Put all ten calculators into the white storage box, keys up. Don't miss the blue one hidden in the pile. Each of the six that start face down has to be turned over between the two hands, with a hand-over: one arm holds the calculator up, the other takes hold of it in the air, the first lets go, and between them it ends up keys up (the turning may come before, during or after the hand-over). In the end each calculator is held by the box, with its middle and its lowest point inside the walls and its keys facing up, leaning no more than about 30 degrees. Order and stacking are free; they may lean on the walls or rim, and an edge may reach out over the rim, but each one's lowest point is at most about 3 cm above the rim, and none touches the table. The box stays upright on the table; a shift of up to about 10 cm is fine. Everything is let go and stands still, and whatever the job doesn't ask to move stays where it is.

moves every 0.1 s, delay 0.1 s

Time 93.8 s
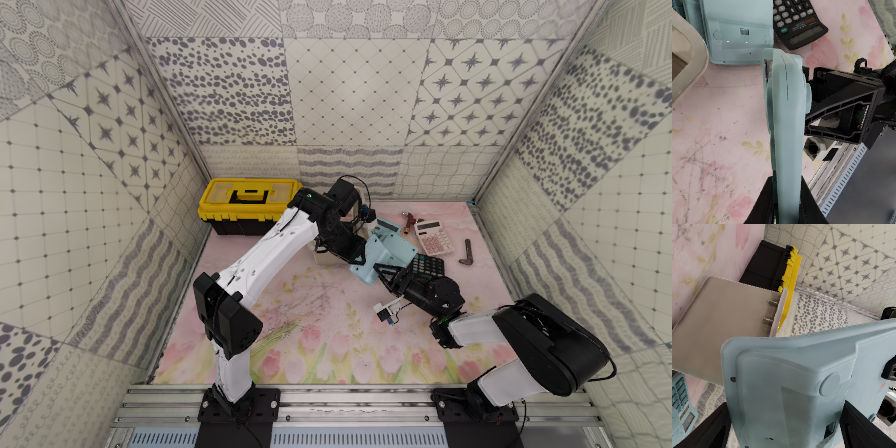C551 R531661336420501559479406472078 L519645331552585496563459433015

L498491502504497499486
L498491502504497498490
L499493503504498498490
R500503501 L500494502503499498490
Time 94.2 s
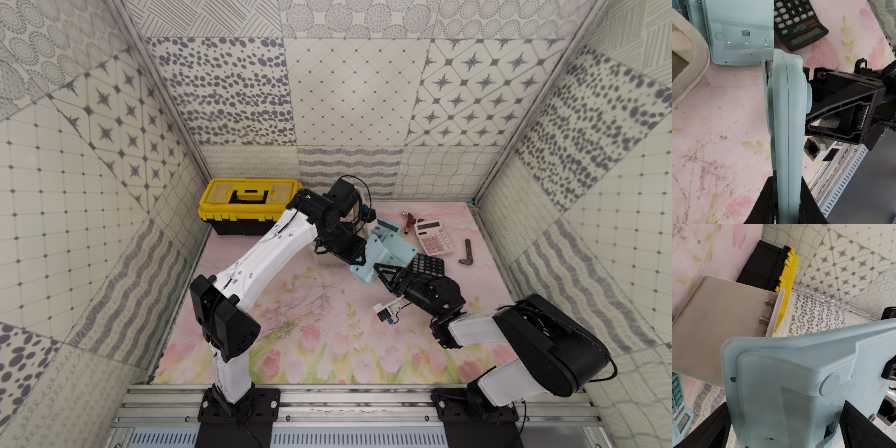C551 R531660336419499559479407470078 L518644330552586499564461434015

R501504501 L501495503
R501505501 L501496503
R501505501 L501497503
R501505500 L501497503
R501505500 L501497503
R501505500 L501497502
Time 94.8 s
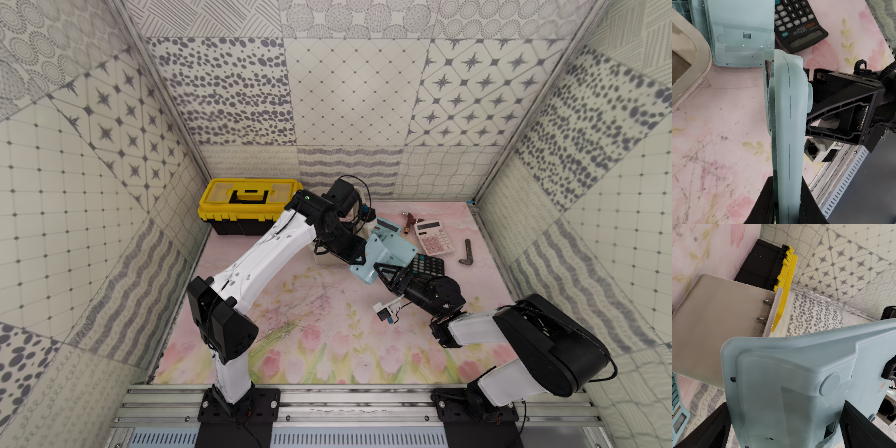C551 R531660336419498559480407470078 L518644331552585500564461434015

R500506500 L501498502
R500506500 L500498502
R500506500 L500498502
R501506500 L500498502
R501506500 L500498501
R501505500 L500498501
R500505500 L501498501
R500505500 L501498501
R500505500 L500498501
R501505500 L500498501
R500505500 L501498501
R500505500 L501498501
R500505500 L500498501
R501505500 L500498501
R500504500
